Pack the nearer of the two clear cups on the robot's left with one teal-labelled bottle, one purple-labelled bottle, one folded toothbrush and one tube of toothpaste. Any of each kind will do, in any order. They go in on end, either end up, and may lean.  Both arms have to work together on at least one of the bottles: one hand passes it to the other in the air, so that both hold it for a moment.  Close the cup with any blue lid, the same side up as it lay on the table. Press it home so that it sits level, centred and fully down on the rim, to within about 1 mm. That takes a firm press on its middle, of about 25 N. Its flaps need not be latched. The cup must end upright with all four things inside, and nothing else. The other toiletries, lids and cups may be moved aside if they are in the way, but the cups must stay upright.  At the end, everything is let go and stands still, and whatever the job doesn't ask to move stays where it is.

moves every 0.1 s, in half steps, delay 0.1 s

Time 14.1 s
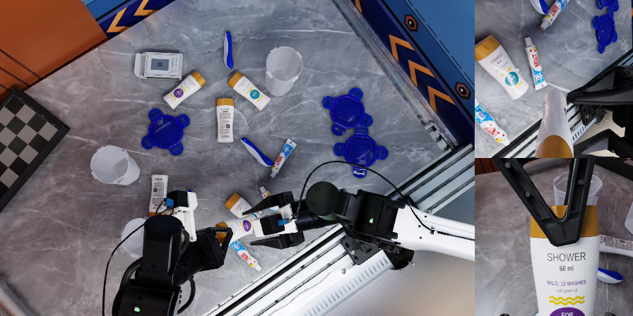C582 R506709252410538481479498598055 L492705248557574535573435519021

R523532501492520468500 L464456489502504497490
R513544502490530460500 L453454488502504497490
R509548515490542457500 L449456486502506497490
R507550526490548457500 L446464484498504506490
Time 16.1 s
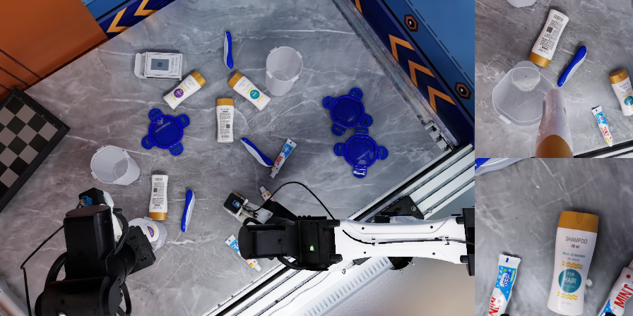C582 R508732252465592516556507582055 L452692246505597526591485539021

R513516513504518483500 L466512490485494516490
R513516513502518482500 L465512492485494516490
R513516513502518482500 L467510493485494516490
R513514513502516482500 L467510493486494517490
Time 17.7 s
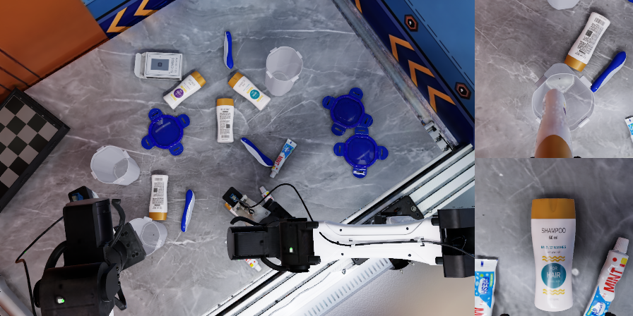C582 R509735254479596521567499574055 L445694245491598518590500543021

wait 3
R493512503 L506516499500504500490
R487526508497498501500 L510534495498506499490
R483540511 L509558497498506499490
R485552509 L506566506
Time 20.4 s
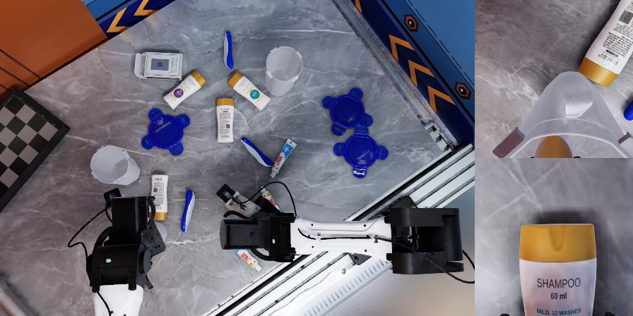C582 R505753257478595521568499574055 L446726245484598511591510541021

R508512495 L501506496
R503506495 L501502496
R501504496
L500496500
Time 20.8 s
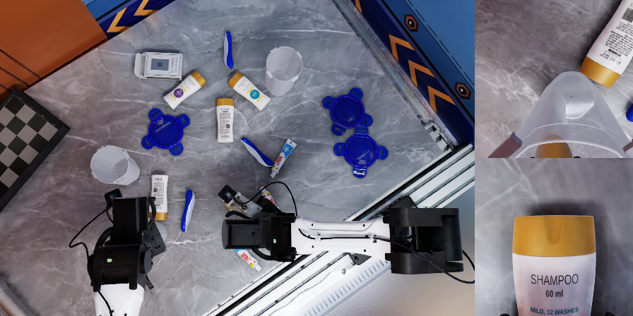C582 R506754256479596520567499574055 L446728244484598510591511541021

L500496500
L501494498
L501496498
L502496501
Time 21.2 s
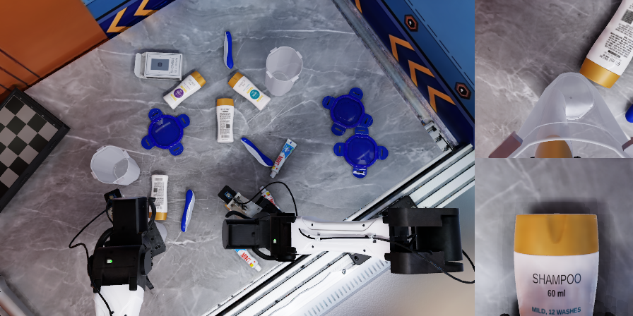C582 R506754256479596520566499575055 L446727244484598511591510541021

L502500501
hold
hold
R502500501500500500460 L502500501500500500514
R502500501500500500460 L500500500500500500507
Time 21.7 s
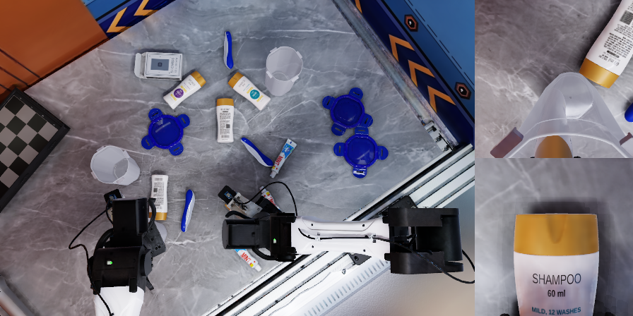C582 R506754256479596520566499575037 L446727244484598512591510541022

R500500500500500500463 L500500500500500500505
R500500500500500500464
R500500500500500500464
hold
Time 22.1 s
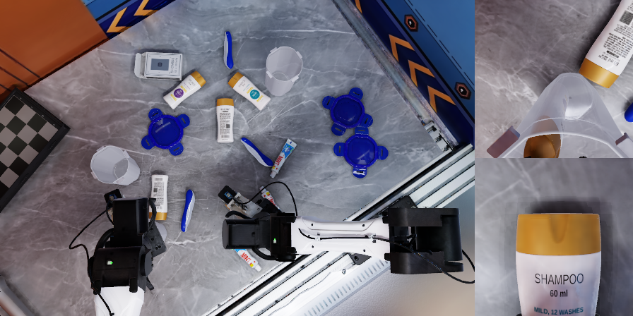C582 R506754256479596520566499575036 L446727244484598512591510541028

hold
R500480500 L505482503
R500460500 L513460506
R501446498503492507490 L513432506
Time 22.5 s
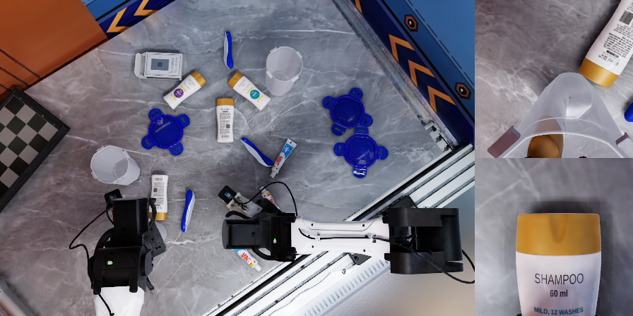C582 R507754256480596520566499575036 L447725245484598512591510541028

R495432497505482518490 L508414503
R489434498506482523490 L501432491494498498500
R493438496508476524490 L511448483494504484518
R494444491509472527490 L525460480495510471518
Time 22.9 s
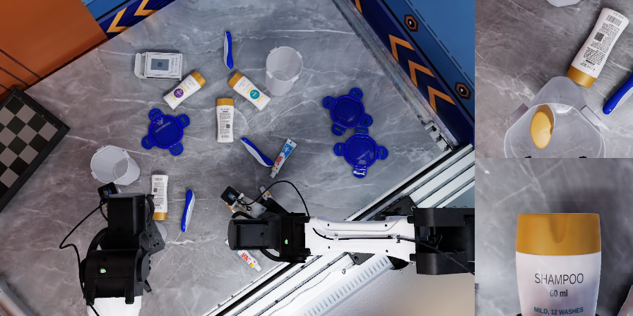C582 R508747256472594520561501579036 L448712247484597517591508541035

R492438487509468530490 L544460483498514458511
R485428486510466535490 L557454489504518453500
R479424484511464538490 L571454494508520451500
R480428482511464538490 L578456494510522447500
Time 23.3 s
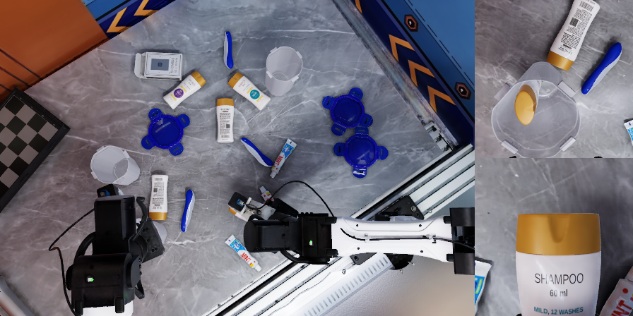C582 R509739255458589519548504587036 L454707246502598518593491536045

R481428481511464538490 L584458495512522445500
R480428482511464538490 L586460496513522447500
R479424481511462538490 L588460500514522445500
R478422479510462540490 L590462501516522446500
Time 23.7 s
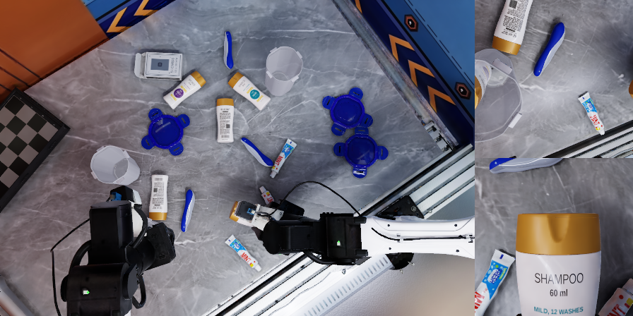C582 R510732253444581515532505595036 L464702246526594521591469528045

R476422478512462541490 L593470501515522443500
R476422478512464541490 L592476502515522443500
R478438483508474532490 L572480504514518457500
R477438485506476530490 L568480509514516459500
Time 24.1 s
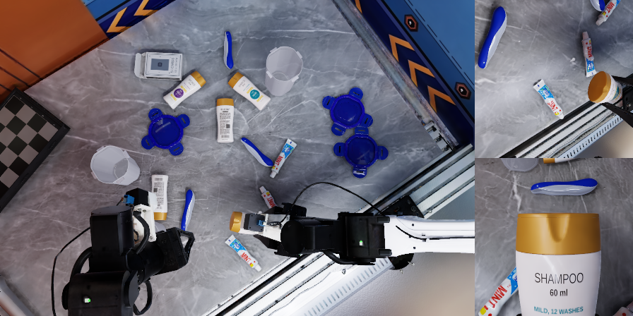C582 R509725250431572507515504599036 L475700245547585523583448520045

R475440486506478530490 L564480508515516462500
R475438486505478532490 L565484506515516462500
R477444488503482528490 L551484507512512470500
R476446489504484527490 L543484507511510472500
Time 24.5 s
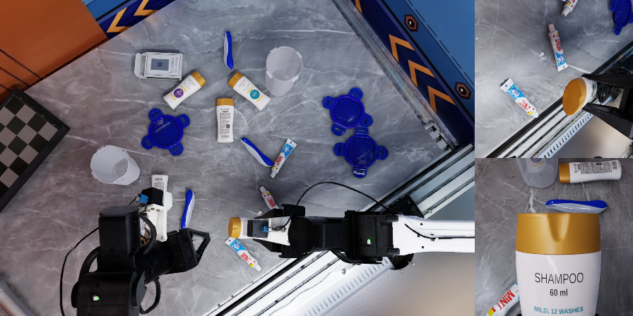C582 R508721249426567503506502600036 L482701245559578523577438514045

R477450492503486525490 L538486508513508473500
R477450492503486525490 L537490505512510474500
R476450494503488525490 L537490505511510476500
R477448492503488525490 L536488507511510476500
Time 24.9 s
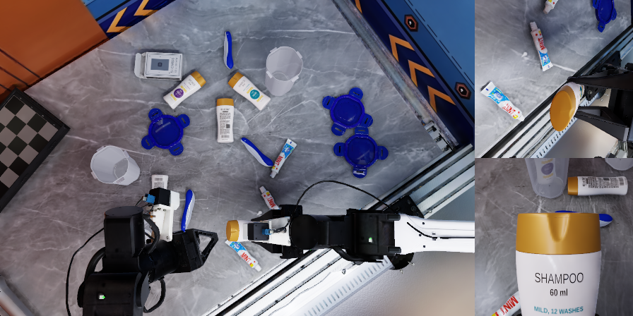C582 R506720248423564500500501600036 L485701245565572524572432511045

R477448492503488525490 L534488506511508476500
R478450493503488525490 L532488502510508478500
R480452494502490523490 L527484503509508479500
R484456495500494522490 L521482504508508484500
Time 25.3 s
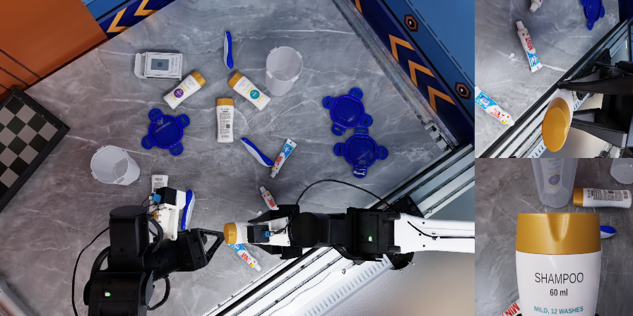C582 R505718248421561497496500600036 L488702246569568524568427508045

R484458495500496519490 L517482504507506485500
R486460496500496519490 L513486502505506489500
R486460496500498519490 L514486500505506489500
R488464497499498516490 L514488500505506489500
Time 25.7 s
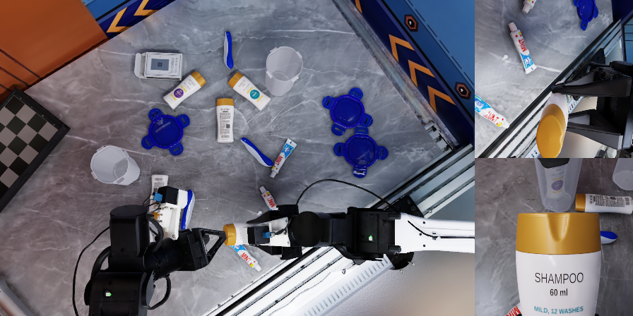C582 R504716247419558496494499600036 L489701246571566524567426507045

R491476499501500510490 L512490500504504491500
R496488499 L507494500503504495500
R497496501 L504496498
R499496502
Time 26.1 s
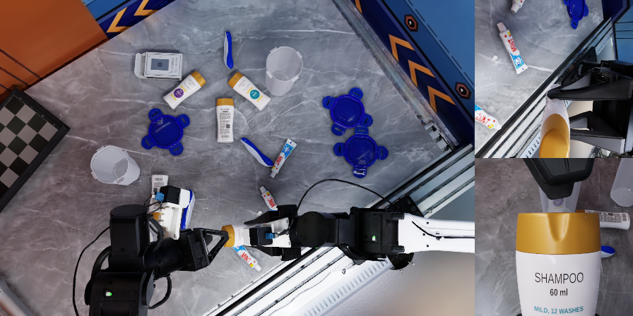C582 R503713247416555495494499600036 L490700246574563524564423505045

R499496502
hold
R499496502
hold
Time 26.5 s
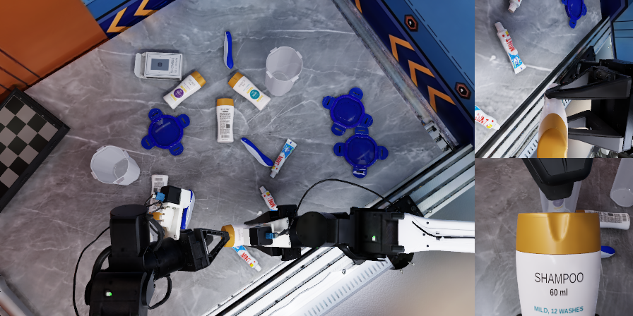C582 R503713247416555495494499600036 L490700246574563524564423504045

hold
hold
hold
hold
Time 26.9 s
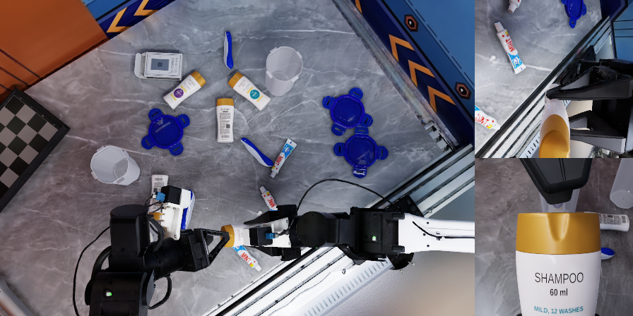C582 R503712247416554495494499600036 L490700246574563524564423504045

R502504501
R502504501
R502504501
hold
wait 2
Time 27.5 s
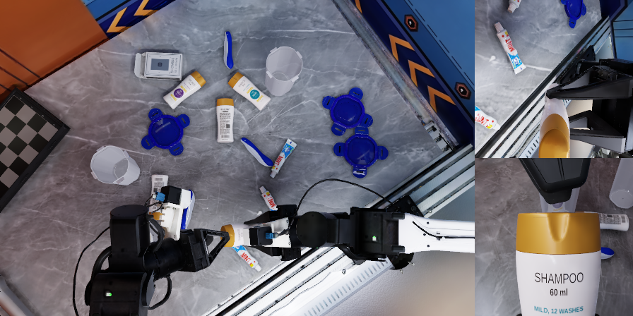C582 R503713247416554496494499600036 L490700246574563524564423504045

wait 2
L509510504
L520520506
L527528506
L527530510
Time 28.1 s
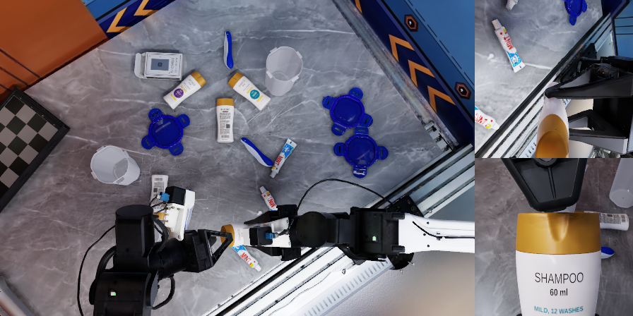C582 R503713247416555496494499600036 L493702245574564521564424503045

L516518513504494501500
L506506516504494501500
L499498516506494499460
L498498513503494499460
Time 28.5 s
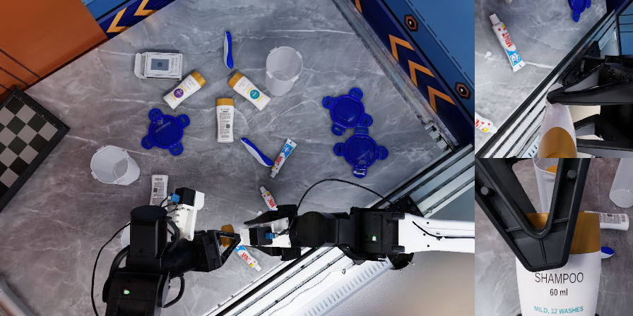C582 R503713247416555496494499600036 L495705245574564522565424504026

L498498511503496499475
L498500511503496499480
L498500511503496499480
L498500511503496499480
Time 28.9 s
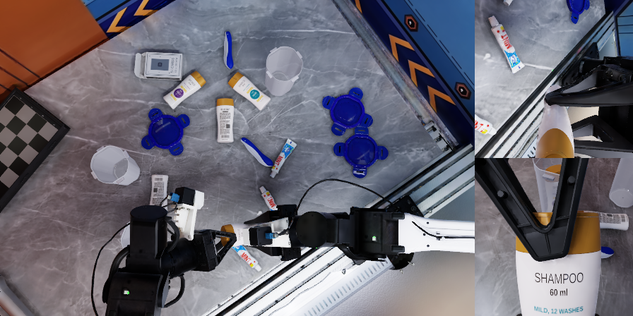C582 R503713247416555496494499600036 L495705245574563522564424503021

L498500511
L498500511
R500500500497500501520 L496500509
R498500499497500501520 L497500508
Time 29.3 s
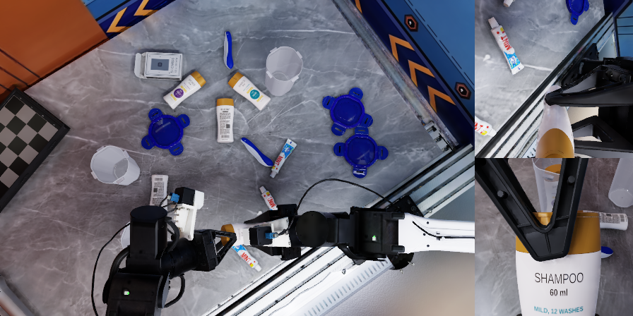C582 R503713248416555496494498600037 L495705246574563523564423504021

R499500497497500501518 L497500508
L501502496
L503502492
L503502492
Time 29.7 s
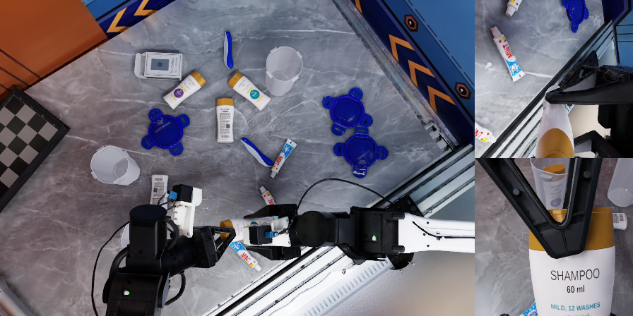C582 R503713248416555496495499600055 L495704248573563526564424504021

R524484499 L491492492
R549468501 L477482492
R552468500 L478480493
R547488523498510489487 L467472495496498509490
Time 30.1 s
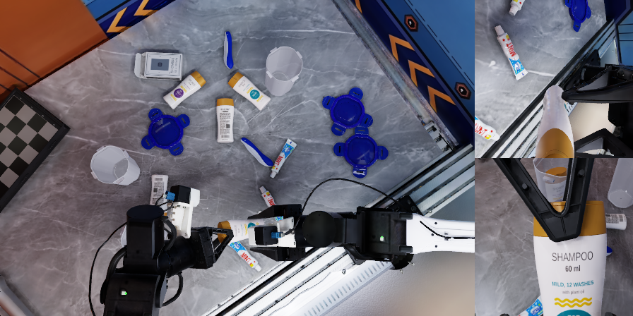C582 R507707247414551496495500600055 L492703248572564527565424504021

R539524547492522471486 L462472492493494522490
R536548566490532460492 L448474492488490533490
R532558568487534458500 L437482490484486540490
R529560569487534458500 L431494489480484542490
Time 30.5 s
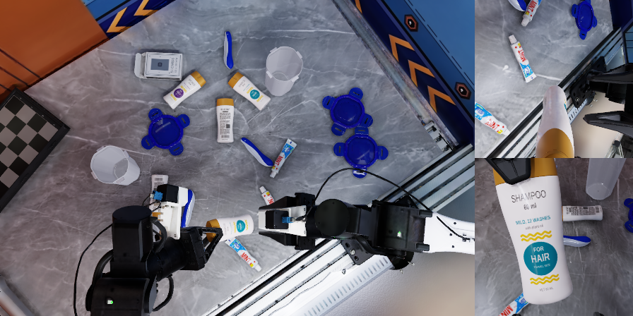C582 R511708256420560505508503600041 L487696249563571530573432507021

R527558568486534460500 L426502485476482544490
R525554568486536460500 L424504484476480544490
R524550566486536462500 L423502483476480544490
R523550567488536464500 L423502483478480545490
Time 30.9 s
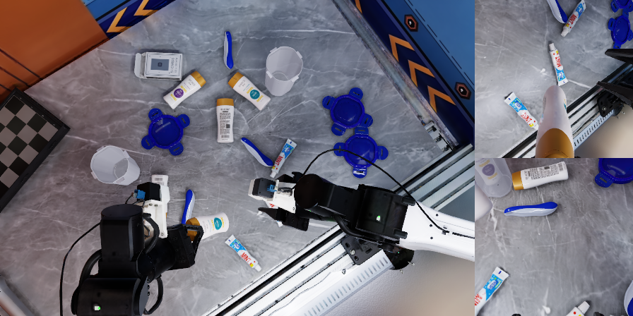C582 R512716268435574513528508596041 L477694249545584530584449517020

R526554567489538462500 L420504484478480545490
R526556567489538462500 L419504485477480547490
R526554567487538461500 L417504484475478546490
R526540545492528471500 L437506483480482535490
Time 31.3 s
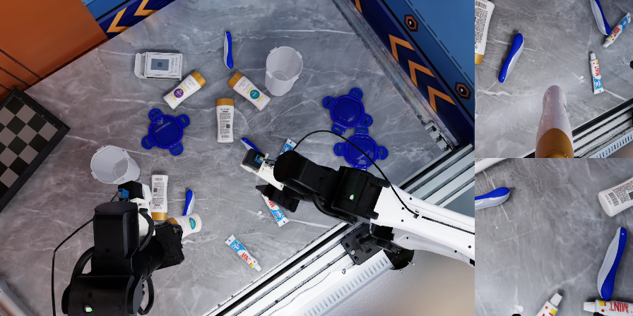C582 R512724279451585518546508588041 L468692250524593529591468527020

R525538538491524473500 L441508481480484530490
R526536534493522474500 L444506480481484529490
R522536536491524473500 L445502486484484528490
R524532525494518477500 L457504486488488523490
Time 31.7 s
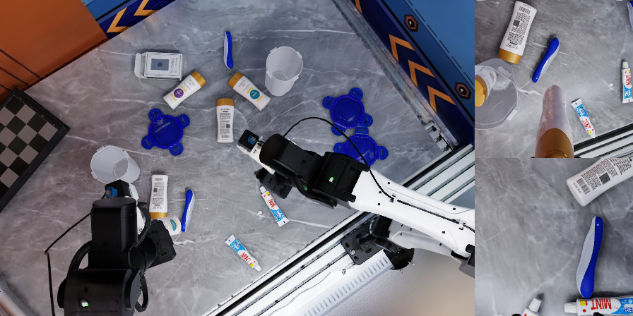C582 R513728285461590520557506582041 L461692249511596525592481533020

R527528517494516480500 L462506485487488520490
R525526514496514481500 L465506487488490518490
R523528515496514481500 L467506488488490518490
R523528512496512481500 L470506490489490517490
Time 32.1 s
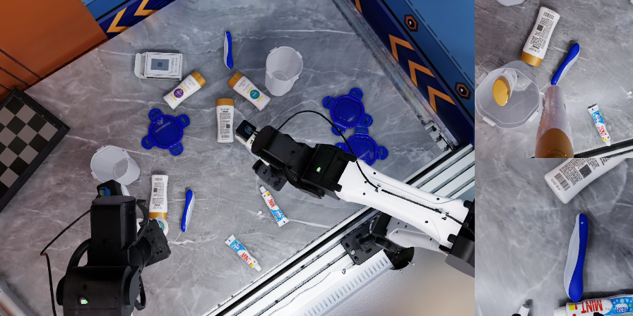C582 R513731288467592520563505578041 L458693249503597524592489536020

R526528512496512481500 L472506489487492516490
R524524511496512481500 L473506490489492514490
R524524511496512481500 L473504490490492515490
R525522509496510483500 L478504490490492512490
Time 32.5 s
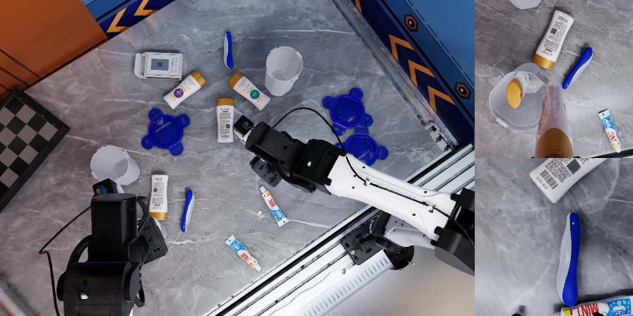C582 R513733290472594520566503575041 L455693249497597522592494539020

R526518505498508484500 L480504490491494511490
R526514500497504486500 L485504490492496509490
R524512499499502487500 L488504490491496506490
R524512499499502487500 L489504488491496506490
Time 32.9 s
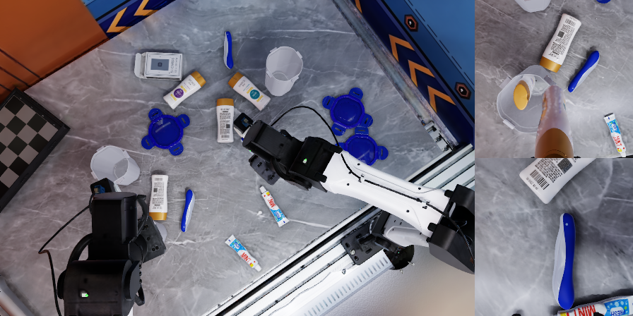C582 R513734291474594521568503573041 L454693249495597522592496540020

R523512498499502487500 L490504489491496506490
R520510499498502489500 L492504490492496505490
R516508498498502492500 L494502494495498504490
R510502499 L496500495
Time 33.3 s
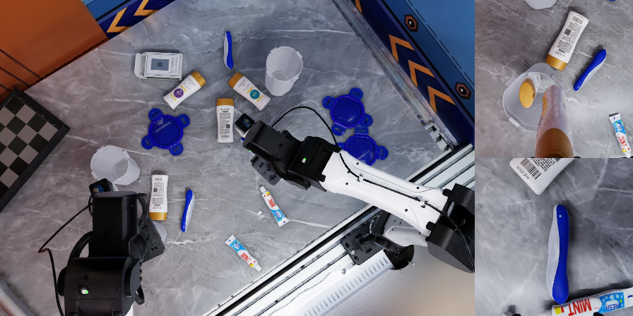C582 R516736290479596520569500573041 L453694248492598519591499541020

hold
hold
hold
hold
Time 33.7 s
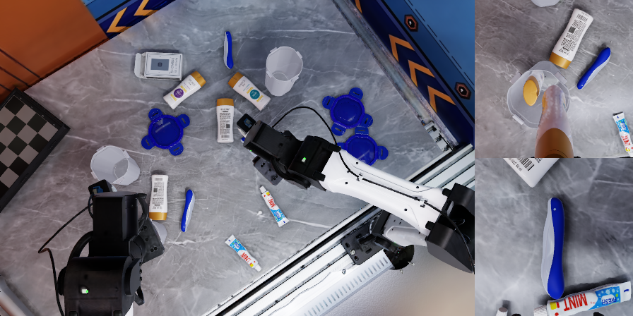C582 R516736290480596520569499572041 L453694247492598518591500541020

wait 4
R491512503 L501516496498502496490
R484524506 L498532492494502494490
R480540509 L499556494494502494490
R482550510 L501566503
R487556506 L501570506504504493490
R493562503 L499566509511504490490
